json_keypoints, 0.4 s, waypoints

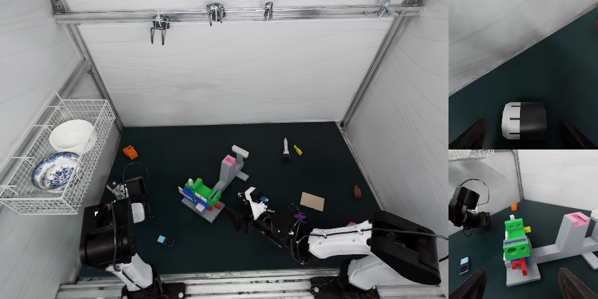R 232 31 166, 70 71 -13, 69 -71 -14, 77. L 328 467 35, 47 64 -60, 80 -60 -2, 81. Camera -129 82 875, 64 -2 -77, -4 -100 -1
{"right": {"points": [148.2, -54.1, 181.6, 198.0, 65.1, 173.1, 265.4, -3.7, 159.5]}, "left": {"points": [271.5, 389.4, 106.9, 368.7, 436.0, 33.7, 287.9, 497.3, 35.7]}}

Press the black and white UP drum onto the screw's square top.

{"right": {"points": [148.3, -54.1, 181.9, 197.6, 65.6, 173.2, 265.9, -4.1, 159.5]}, "left": {"points": [277.7, 396.0, 108.7, 376.4, 444.3, 38.6, 295.1, 505.3, 39.9]}}
